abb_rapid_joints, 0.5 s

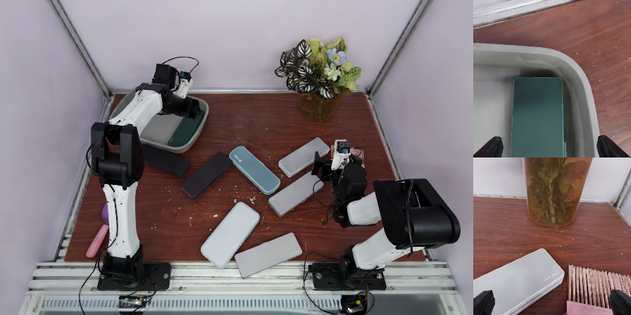R joints 3 92 11 66 5 -2, 362 -306 99, 96 -5 -26, -3 -100 7, 94. L joints -8 129 111 -38 12 7, 559 192 106, 49 -28 -83, -35 -93 10, 78. Camera -111 10 846, 53 0 -85, 0 -100 0
T_ROB_R: MoveAbsJ [3.1,91.5,11.1,65.5,4.7,-2.5], vmax, fine, tool0;
T_ROB_R: g_MoveTo 94.1;
T_ROB_L: MoveAbsJ [-7.6,129.4,110.7,-38.2,12.1,7.1], vmax, fine, tool0;
T_ROB_L: g_MoveTo 77.8;

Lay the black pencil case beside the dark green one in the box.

T_ROB_L: MoveAbsJ [-11.2,111.5,90.6,-38.7,12.3,13.2], vmax, fine, tool0;
T_ROB_L: g_MoveTo 84.9;
